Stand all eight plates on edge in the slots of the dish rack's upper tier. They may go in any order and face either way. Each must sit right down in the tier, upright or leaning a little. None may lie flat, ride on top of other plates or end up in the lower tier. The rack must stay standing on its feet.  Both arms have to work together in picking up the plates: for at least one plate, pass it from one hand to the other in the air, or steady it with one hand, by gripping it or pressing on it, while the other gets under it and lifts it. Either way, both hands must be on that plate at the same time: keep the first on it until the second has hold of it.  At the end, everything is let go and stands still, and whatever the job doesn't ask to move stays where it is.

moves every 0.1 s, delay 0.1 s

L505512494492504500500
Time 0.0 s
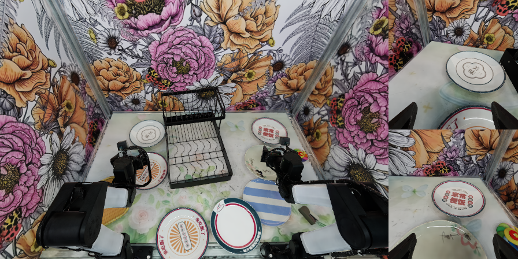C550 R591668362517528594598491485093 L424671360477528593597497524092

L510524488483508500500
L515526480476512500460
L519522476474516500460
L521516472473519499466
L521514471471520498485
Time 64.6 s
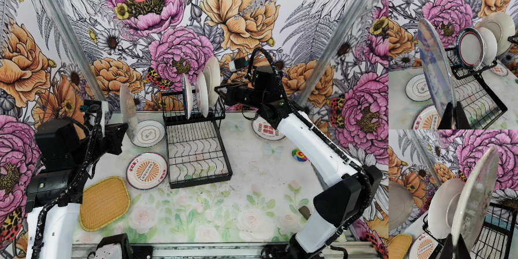C550 R517600380428524565569532565005 L445601338537528588593483467005

R503493498 L500493502
R502493498 L500494501
R501495498 L500495501
L500497501
hold
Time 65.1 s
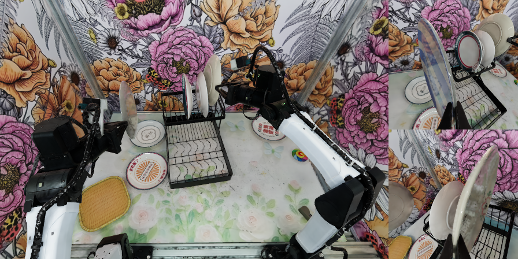C550 R518597380428522566569531565005 L445599338538527589592483466005

R500502501
R500502501
R500502501
R500502501
R500502501
R500502501
R500502501
R500502501
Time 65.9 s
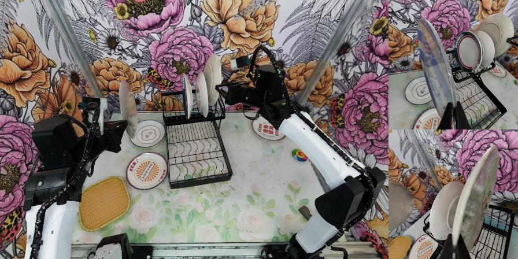C550 R518597380428522566569531565005 L445599338538527588592483465005

R496509505502500500496
R492517510504501501496
R491529511504501499496
R489537509502501497496
R490539507502500493496
R492540505502500489496
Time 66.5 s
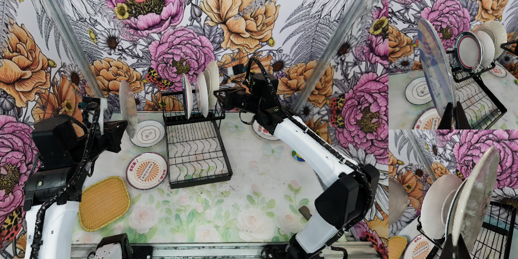C550 R517607381429523567570530565005 L445599338538527588592483465005

R493533505503499489496
R494528506502499490496
R495521506502499493496
R495519505500499495496
R495518505499500496514
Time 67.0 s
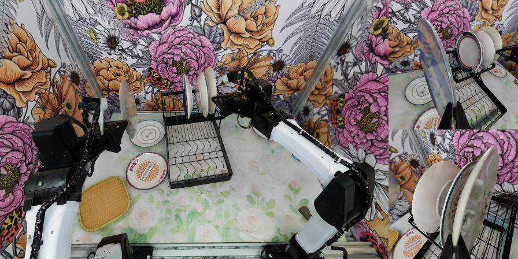C550 R516612381430526567572522566005 L445599338538527588592483465005

R495518505499500497511
R495520505498500497508
R495529502493499495500
R504533491490499494500
R514531481489498494500
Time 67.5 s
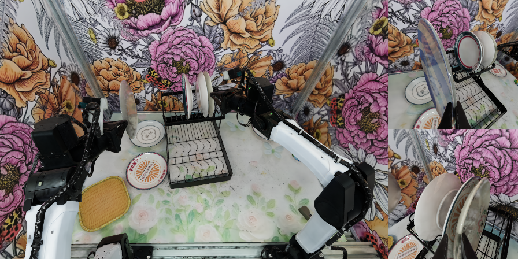C550 R515608382430519569572517568016 L445599338538527588592483465005

R525525474489499495514
R532509467491499497515
R531497472494500499509
R526499478495501499500
R515512486493500498500
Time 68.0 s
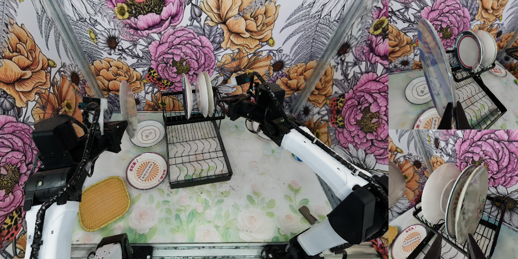C550 R522607374430522568572517568030 L445599338538527588592483465005

R509524493490500497500
R507527497489500497500
R507525498490501497500
R507524498490501497500
R506524498490501497500
